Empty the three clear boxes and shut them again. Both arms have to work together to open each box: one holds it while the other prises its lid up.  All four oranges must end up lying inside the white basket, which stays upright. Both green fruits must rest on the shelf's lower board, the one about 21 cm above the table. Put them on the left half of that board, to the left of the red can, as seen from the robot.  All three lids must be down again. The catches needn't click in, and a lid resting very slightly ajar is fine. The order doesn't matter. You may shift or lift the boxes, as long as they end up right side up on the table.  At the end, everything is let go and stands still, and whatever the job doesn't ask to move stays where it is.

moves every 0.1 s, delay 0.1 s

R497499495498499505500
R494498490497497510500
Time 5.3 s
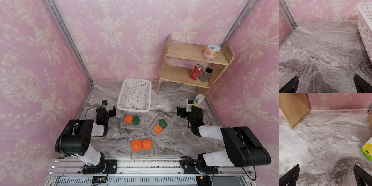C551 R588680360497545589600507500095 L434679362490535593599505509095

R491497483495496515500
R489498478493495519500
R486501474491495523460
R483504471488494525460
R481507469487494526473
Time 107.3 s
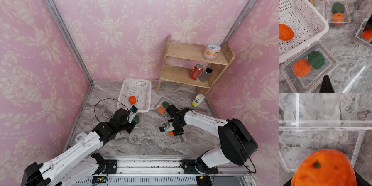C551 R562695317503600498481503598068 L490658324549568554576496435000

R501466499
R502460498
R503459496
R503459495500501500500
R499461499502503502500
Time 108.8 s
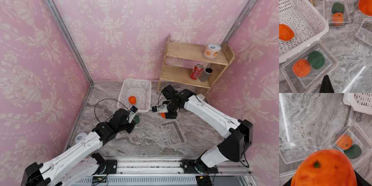C551 R544661336490598516500484599068 L490658324549568554576496435000

R475489530509508505500
R474490531510508505500
R473490533511508505500
R467489537512508505500
R473491532511507505500
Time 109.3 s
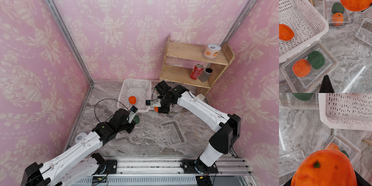C551 R533658346487596525508476597068 L490658324549568554576496435000

R473492532511508505500
R471493533512508505500
R464493538513509506500
R470494532512507505500
R472499532512508505500
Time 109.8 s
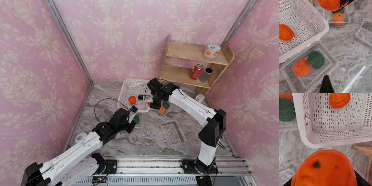C551 R522657355485593534516468594068 L490658324549568554576496435000

R472502534512508505500
R466505539513509505500
R472504533512508505500
R476510531511508504500
R479514531510508504500
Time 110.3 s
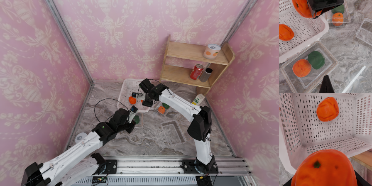C551 R511662364485590542522462590068 L490658324549568554576496435000

R478517535511509504500
R479525533510509504500
R483529530509509503500
R486521526508508504500
R489522524508506504500
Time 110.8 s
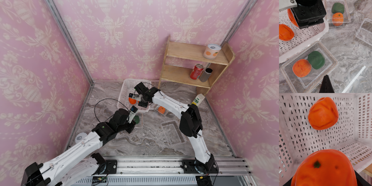C551 R506676372490588546530459586068 L490658324549568554576496435000

R491522522508504504500
R492514519508503504500
R495520517506503503500
R497522516506503502500
R498523515505503502500
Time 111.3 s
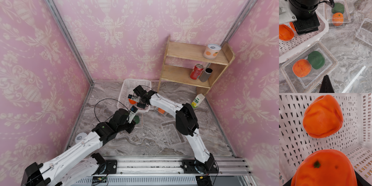C551 R503683376488587549532457584068 L490658324549568554576496435000

R499519513505503501500
R498515514505502501500
R498511513505502502500
R499512513505502502500
R500512511505502501500
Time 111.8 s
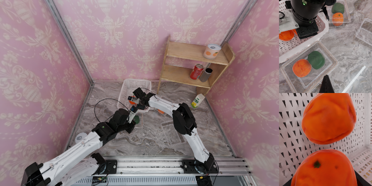C551 R502689377488586549532456584068 L490658324549568554576496435000

R500513510504502501500
R500513510504502501500
R500513511504502501500
R500510510504502501500
R501507509504502501500
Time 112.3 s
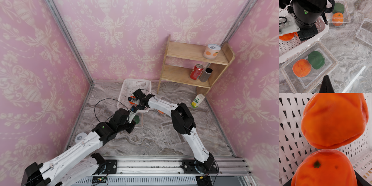C551 R502692377488586549532456584068 L490658324549568554576496435000

R501505509504502501500
R501504509504502501500
R501503509504502501500
R502503508504502501500
R502503507503502500500
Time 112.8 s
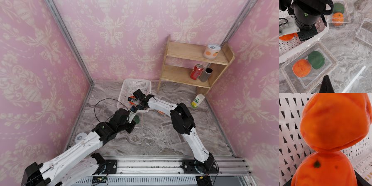C551 R501693378487585551533455583068 L490658324549568554576496435000

R503503505
R503503503
R503503502
R503503501
R503503500
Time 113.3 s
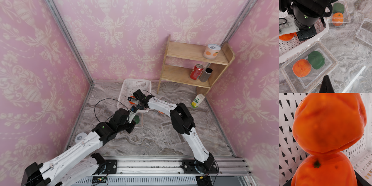C551 R501693379488584553534453582068 L490658324549568554576496435000

R503503499
R502503499
R502503499
R502503499
R502503499
R502503499
R502503499
R502502499
R502502499
R501502499
R501502499
R501502499
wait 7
R501501499500500500518
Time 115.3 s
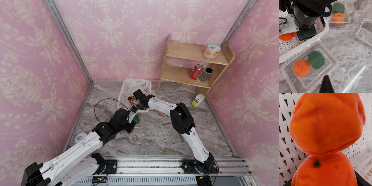C551 R501693380488584553534453582068 L490658324549568554576496435000

R501501499500500500518
R500502498499499500512
R498505494
R499505494
R499505494
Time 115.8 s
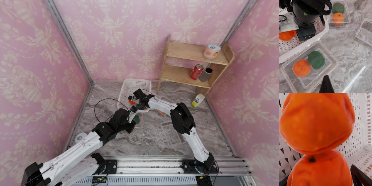C551 R502692381488583555535452580085 L490658324549568554576496435000

R499505494
R499505495
R499490492
R500476490
R501461487
R501447486
R499431486501500502500
R496415489505501505500
R492417497508501508500
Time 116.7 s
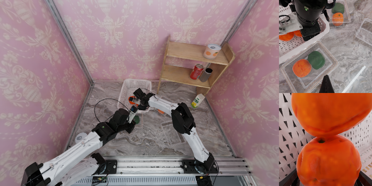C551 R507690375496589545532458585085 L490658324549568554576496435000

R489426502510500510500
R497423493509505512500
R508415483508509513500
R505420485508508513494
R499429492510505512494
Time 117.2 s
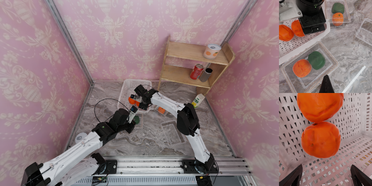C551 R512676370497590544538460583083 L490658324549568554576496435000

R506435487508508512489
R520438475505511511491
R527435469504513511494
R516435480507510512500
R513438484508510512500
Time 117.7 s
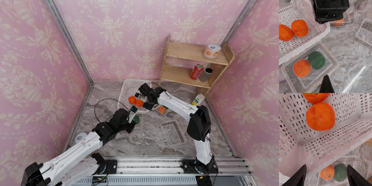C551 R520665361499591542549464580071 L490658324549568554576496435000

R516449482506510510500
R514458484505508509500
R517455482506508509500
R520452482507509510500
R526451477506511511500
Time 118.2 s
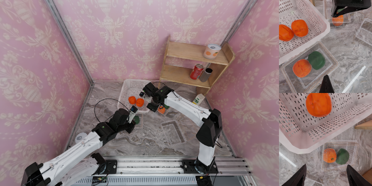C551 R527661353502592539556467576071 L490658324549568554576496435000

R519454485507509510500
R520456484507510510500
R521460482507510510500
R527462476506511510500
R521462483507509510500
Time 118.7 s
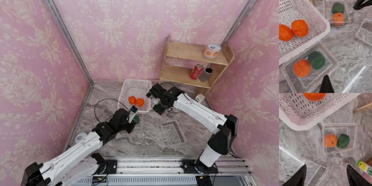C551 R539655343505594535566471569071 L490658324549568554576496435000

R521461483507510510500
R522465481507510510500
R528468476506512509500
R521468482506509509500
R521468482507510509500
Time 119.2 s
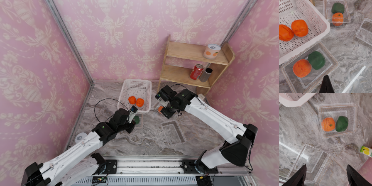C551 R549651335507594532574473562071 L490658324549568554576496435000

R524472481507511508500
R530474475506512508500
R523474482507509508500
R523476482508510508500
R525480481507512507500
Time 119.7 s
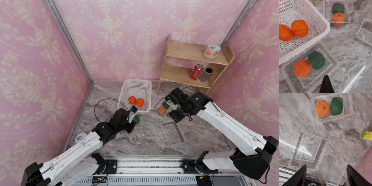C551 R560648326510595530582475552071 L490658324549568554576496435000

R531483476506514507500
R523481483507511507500
R522486485508511506500
R520491488508511506500
R522495488507512505500
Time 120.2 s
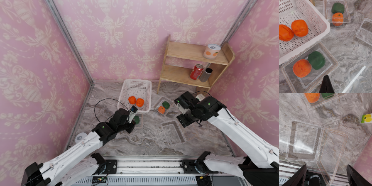C551 R572649317514596525589477539071 L490658324549568554576496435000

R519492491508512505500
R512489496509508505500
R508491500510507505500
R506492503510506505500
R504493505510505505500
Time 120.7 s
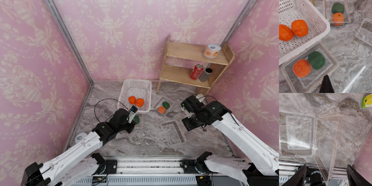C551 R578652313517596521593477529071 L490658324549568554576496435000

R503491508511505505500
R501491509512504505500
R501491509512504505500
R501490509512504505500
R500488509512503505500
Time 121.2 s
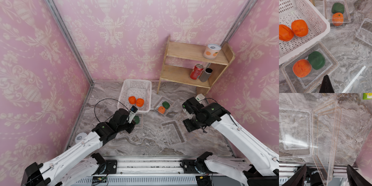C551 R581656311519597518594477525071 L490658324549568554576496435000

R499486510513502505500
R497485510513501505500
R497484510513501505500
R497484510512501504500
R497484510512501504500
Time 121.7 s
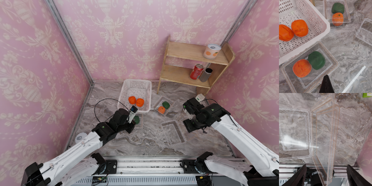C551 R581657311519596518595477523071 L490658324549568554576496435000

R497484510512501504500
R497485509511500504500
R498488507508500502500
R499492506505500501500
R499495504
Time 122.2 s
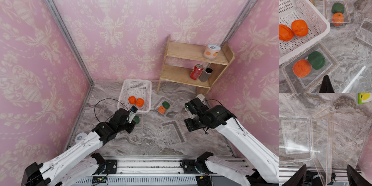C551 R581653313516595526596478520071 L490658324549568554576496435000

R500498503
R500499501
hold
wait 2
R501513504500499498495
R503527509500499497495
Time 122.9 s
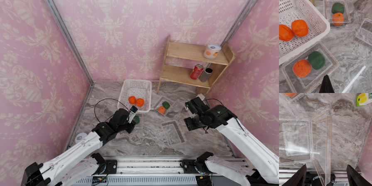C551 R581653314516595528596478519069 L490658324549568554576496435000

R504539513500499496494
R505543514499498496494
R503528513501498498494
R501515510501498499494
R500506506502498500494
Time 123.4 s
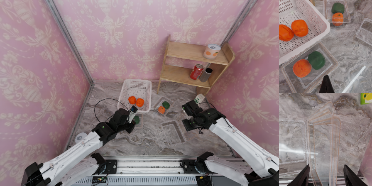C551 R582664318519594528595475519058 L490658324549568554576496435000

R501505502500498499494
R502506500499499499494
R503506498498499499494
R503506498498499499494
R501504498498499499494
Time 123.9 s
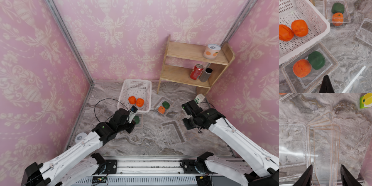C551 R582665319519594529595475520047 L490658324549568554576496435000

R500502499499499499494
R500501499499500500494
R500501499500500500494
R500501499500500500494
R500501499500500500494
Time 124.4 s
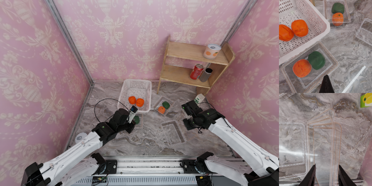C551 R582666318519594528594475521036 L490658324549568554576496435000

R499499500500500500494
R499499500500500500494
R499499500500500500494
R500499500500500500494
R500499500500500500494
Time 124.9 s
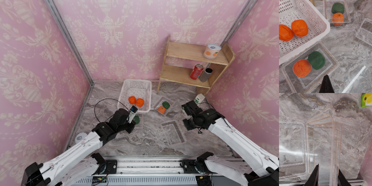C551 R582666318519594528594474521025 L490658324549568554576496435000

R500499500500500500494
R500499501500500500494
R500499501500500500494
R500499501500500500494
R499499501501500500494
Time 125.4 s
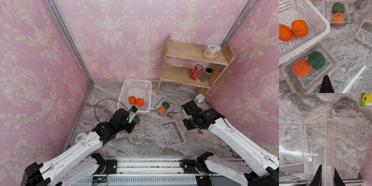C551 R583666318519594528594474521016 L490658324549568554576496435000

hold
hold
hold
hold
R497498500501501495500
R493497499502500491500
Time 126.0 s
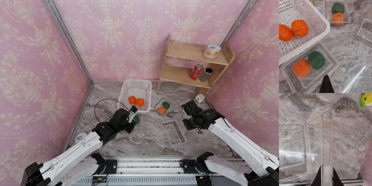C551 R583666318520594529594473521013 L490658324549568554576496435000

R489496498504501486500
R489496496504502484500
R491497495505504483500
R493497494505505482500
R494498493505505482500
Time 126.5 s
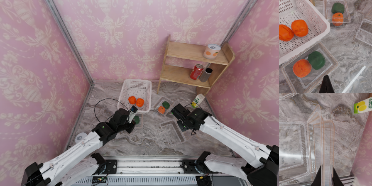C551 R576664318537586534586455522013 L490658324549568554576496435000

R494498493505505481500
R495499493505505481500
R495499493506504481500
R486504490503504490522
R476509487501504499522
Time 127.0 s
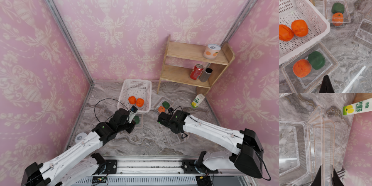C551 R570665317554574539574436519021 L490658324549568554576496435000

R482506490500504502513
R479511488498504506536
R476516486496504509536
R477516486496503508519
R473521486495503511505
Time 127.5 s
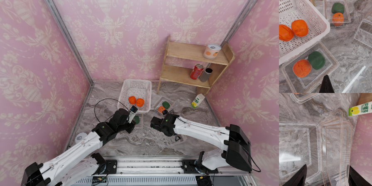C551 R560669315550578539579441518070 L490658324549568554576496435000

R470524487495503514500
R469526487494502517500
R470527488493502518500
R479525489493502516500
R485523489494501513500
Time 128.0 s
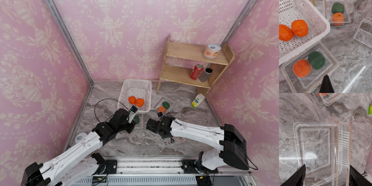C551 R549677313535587535589457518073 L490658324549568554576496435000

R490519490494501511500
R491515492495500510500
R493514493496500509500
R495514493496500508500
R497513493496500507500
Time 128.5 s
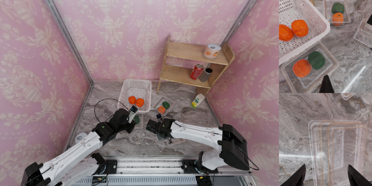C551 R545683311526591532593467519073 L490658324549568554576496435000

R499509494497499505500
R499509494496499505500
R500510494496500504500
R500511494496500505500
R501511495497500504500
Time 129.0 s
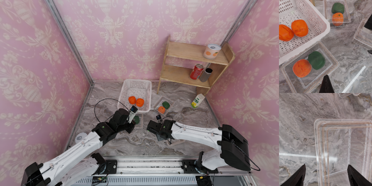C551 R544686310521593531594472520073 L490658324549568554576496435000

R501509495497500503500
R502508495497500503500
R502508495496500502500
R502508495496500502500
R502508495496500501500
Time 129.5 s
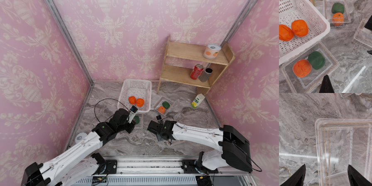C551 R544686310519593532594474520074 L490658324549568554576496435000

R502508495496500501500
R502508495496500501500
R502507495496500501500
R502507495496501501500
R502508495496501500500
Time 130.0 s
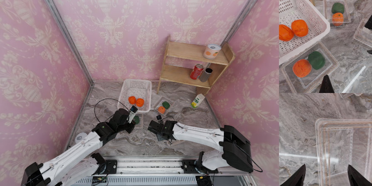C551 R544686311518593532594474520074 L490658324549568554576496435000

R502507495496501500500
R502507494496500500500
R501507494496501500500
R501508495496501500500
R501507494496501500500
R501507495496501500500
R501494495496501500500 L504502498503504501500
R501480495496501500500 L507503496506509502500
R501466495496499501500 L512505495509514503500
R502453497497498502500 L516506493512518504500
R505460497 L514502495511516502500
R509460503498494502500 L515501495512516502540
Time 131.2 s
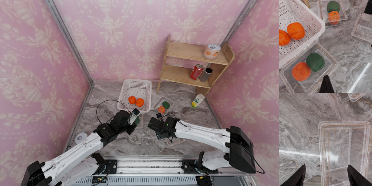C551 R542676311513594530596480521074 L493661322552567553567505426000

R512462507497491503500 L515500495513516501540
R511461510498489505500 L516500494512516501536
R509457514499486507500 L517500493513517501511
R508457516499483508500 L518499494514518501506
R507463515499484507500 L517500494513517502500
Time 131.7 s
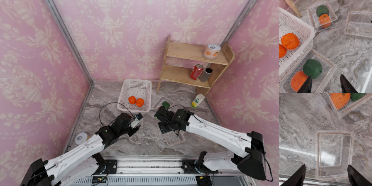C551 R545665316503595530595488528074 L497662321558563552555516418049

R506463517499482508500 L517501493514517502500
R505463516500481508500 L518502493515518502500
R504466514500483508500 L516504493513516502500
R502468512501483508500 L517504492514517503500
R501469511501482508500 L520503492516519503500
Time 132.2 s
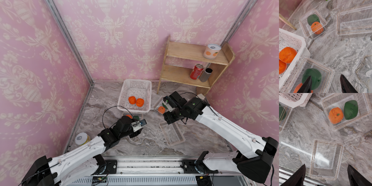C551 R548652326488595529590498543074 L502664318566557549537533413049

R500476506501486506500 L522504490518521504500
R498484501501490503500 L522506490520522504500
R496494495499493501500 L522504489521522504500
R497495495499495501500 L522503489522522503500
R497495496500496501500 L523502489522521503500
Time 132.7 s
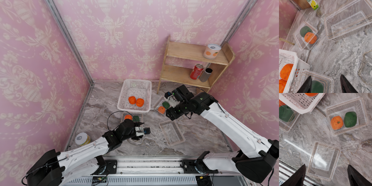C551 R549647329481594528586502551074 L509667314573552544512553416049

R497495497 L523503490523521502500
R498495498 L523503490523521502500
R499495499 L522503490523521502500
R499496499 L523501489524521502500
R500498499 L524501489524521501500
